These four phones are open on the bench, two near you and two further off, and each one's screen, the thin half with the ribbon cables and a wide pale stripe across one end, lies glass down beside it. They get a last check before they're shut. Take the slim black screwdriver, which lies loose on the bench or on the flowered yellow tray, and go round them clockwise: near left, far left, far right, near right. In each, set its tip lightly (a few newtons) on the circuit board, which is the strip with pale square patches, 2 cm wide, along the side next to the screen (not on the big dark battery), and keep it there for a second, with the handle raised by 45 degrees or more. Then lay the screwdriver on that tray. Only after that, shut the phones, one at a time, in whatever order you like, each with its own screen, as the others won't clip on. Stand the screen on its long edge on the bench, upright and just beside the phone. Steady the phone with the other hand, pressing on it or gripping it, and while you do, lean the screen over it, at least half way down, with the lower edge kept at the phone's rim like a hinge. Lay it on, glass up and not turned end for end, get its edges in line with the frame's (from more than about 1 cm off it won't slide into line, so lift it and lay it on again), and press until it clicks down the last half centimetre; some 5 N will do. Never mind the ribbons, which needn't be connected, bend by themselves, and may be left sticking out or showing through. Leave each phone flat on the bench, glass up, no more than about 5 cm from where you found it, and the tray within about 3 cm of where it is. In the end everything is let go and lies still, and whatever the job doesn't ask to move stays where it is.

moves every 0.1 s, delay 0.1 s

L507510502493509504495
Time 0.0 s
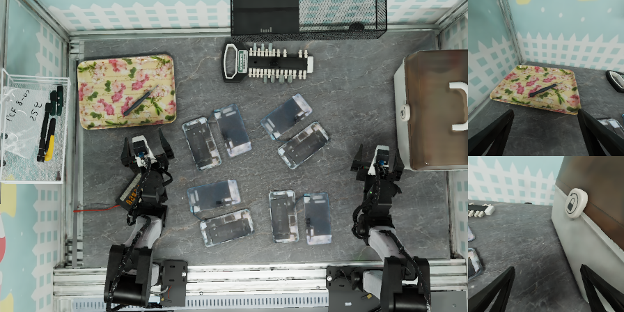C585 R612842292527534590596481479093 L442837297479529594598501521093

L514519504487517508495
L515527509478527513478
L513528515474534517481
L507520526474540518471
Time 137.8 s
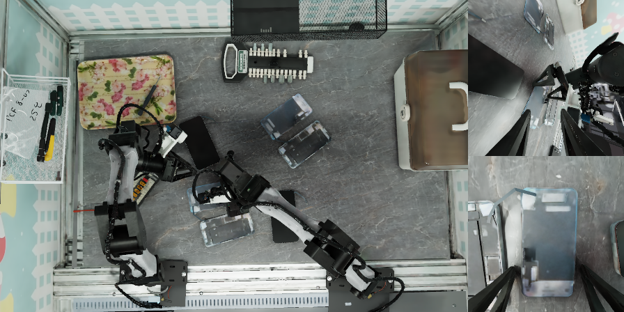C585 R494866254459591496480496598092 L477838272587546483536418456043

hold
hold
hold
R501501499500500500460
R501500499500500500460
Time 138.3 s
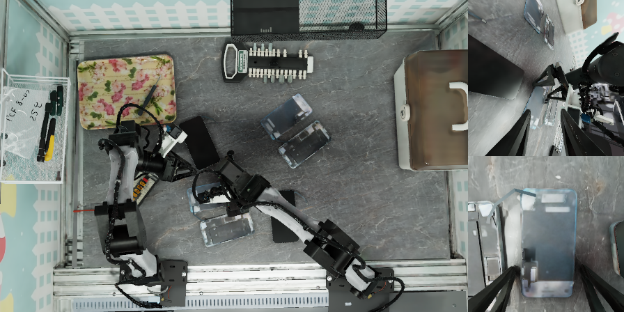C585 R494866254459591496480496598084 L477838272587546483536418456043

R501501499500500499460
R501500500500500499460
R500494500501500501460
R499487501
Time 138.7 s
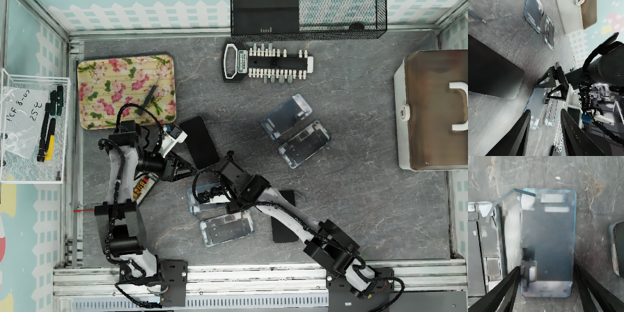C585 R493866254459591496480496598077 L477838272587546484536418456043

R500470501503500503490 L501498498
R501452502505499504490 L503497496499501498500
R497438504516494509490 L512496487497503496500
R491426509528489515490 L521495478495506494500
R504439490531485514490 L530494468493509491500
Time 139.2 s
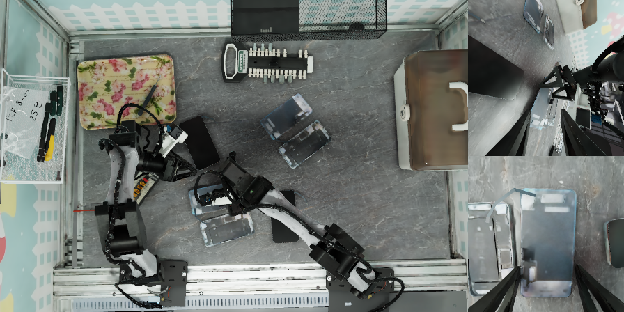C585 R495859253458591498478492597077 L478838271587546482535417456043

R519458470530483510490 L534493462491510490500
R523476460523484506490 L534493462490509490500
R518480466519486506490 L533493463490508490500
R504480487515492507490 L530495465491507491500
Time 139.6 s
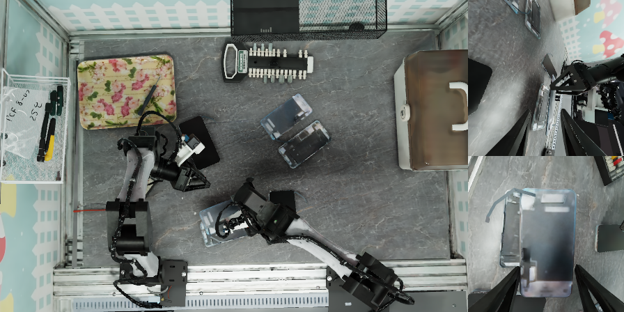C585 R505851240453588508463472589077 L488838261587538469524412459043

R497480497511496507490 L528497468492506492500
R490481504509498507490 L524500471494504493500
R490482505507499506490 L521502475496502495500
R491482504507499506490 L517504478498500496500
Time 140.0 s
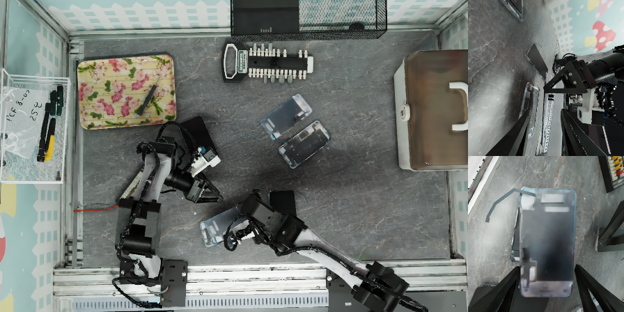C585 R507850237452587510459467585077 L496839252586531459516408464043

R491482504506499505490 L515503481500499497500
R491482504506499505490 L511499480500499497500
R491482504506499505490 L508498479500500498500
R491483504506500505490 L505496486
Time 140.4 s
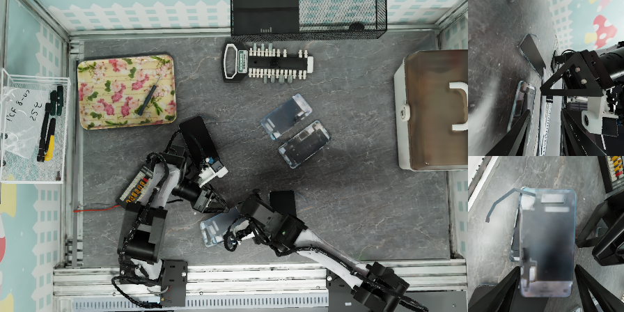C585 R507849237451587511459466585077 L501842244585529456514407467043

R493486504504500505490 L503496492
R495491504502500503490 L502495497
R497496503 L501495497
R498498502 L501495496
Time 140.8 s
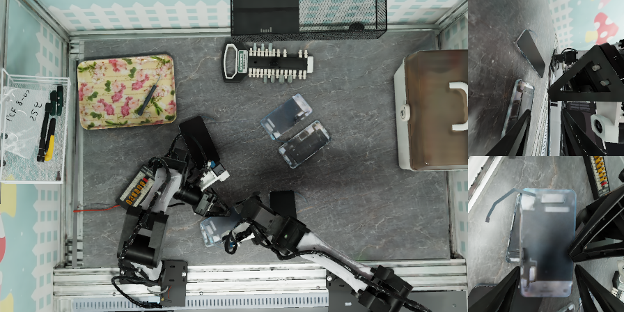C585 R505846238448584515460461583077 L501842242585529456514407466043

R499499502 L501495496
L501496497
L501497498
hold
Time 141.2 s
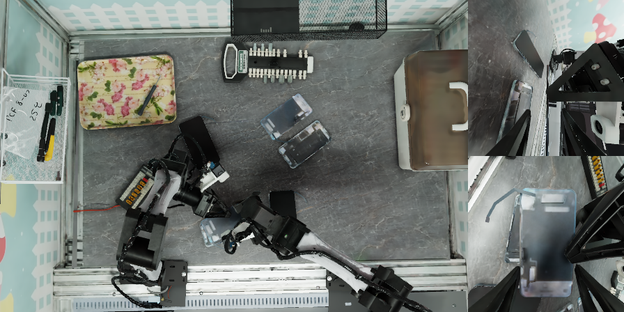C585 R505845238448584515460460583077 L501841241586528457514407466043

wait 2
R500502499
R500502499
R500502499
R500502499
R500502499
R500502499
R500502499
R501502499
R501502499
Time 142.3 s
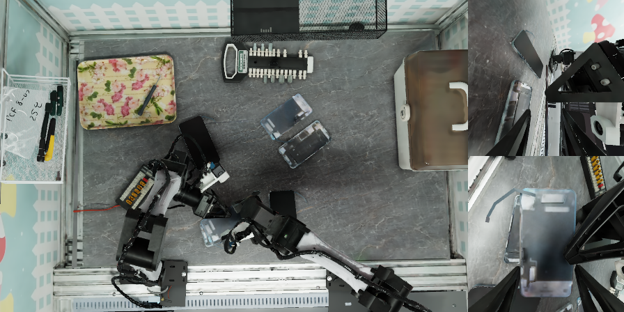C585 R505845238447584515460460582077 L502841241586527457513407467043

hold
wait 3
L500500500500500500460
R501501499 L500500500500500500460
R501500499 L500499500500500500478
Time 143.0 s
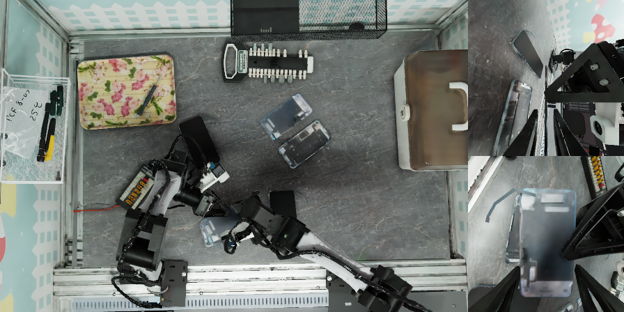C585 R505845238447584515460460583077 L502841241586527457513407467012

hold
hold
hold
R501499499500500500516
R501499499500500500516
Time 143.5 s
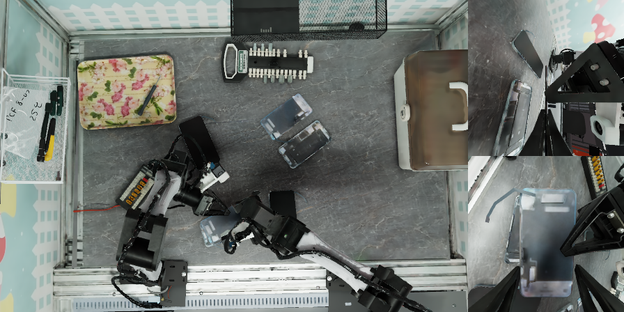C585 R505845238447584515460460583077 L502841241586527457513407467002

R502499499500501499514
R502499499
R507495496499501497500
R512492492498502495500
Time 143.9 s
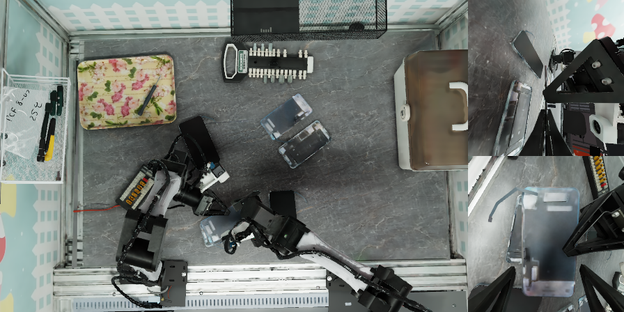C585 R505845237448584514459462583091 L502841241586528457513407466002

R508478492500501498500 L500501501
R503465492502501502500 L499503502500500501498
R500467494503500503500 L499505506505500504498
R498475497503501503500 L498508509511501507498
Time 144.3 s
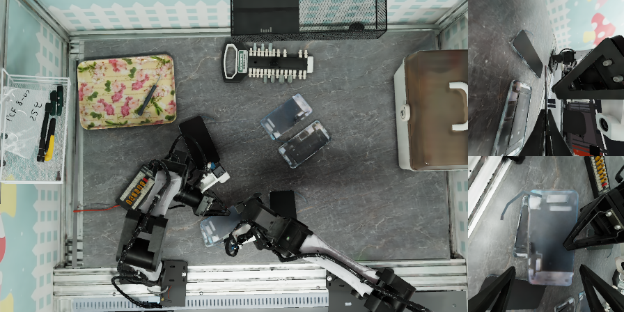C585 R507841236449585513459463583091 L502841241586528457513407466002

R500488499 L498507512521503511498
R500494499 L498506514529504514498
R492489501499506507479 L498505515535504515498
R484484504497510513480 L497505517537503516498
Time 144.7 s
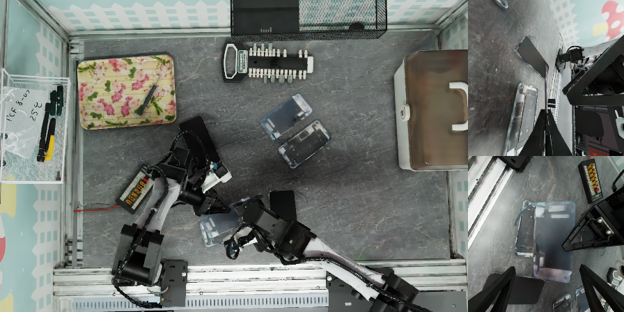C585 R507838235448585513460462583086 L502839243582541461517417448002

R480481504490521524464 L496506520538502516498
R479481503483529534474 L496505523539501516498
R486487499475534540461 L496504525540500515498
R488488498471536544474 L496502527541499515498
